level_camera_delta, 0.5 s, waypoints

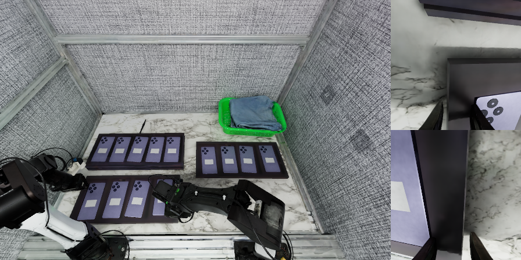R -84 777 185, -20 98 3, 98 20 1, 38. L -528 777 293, 19 97 11, 98 -20 5, 35. Camera 800, 0 77 64, 100 0 0

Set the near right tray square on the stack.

R493500501503501502481 L511507497503499498481
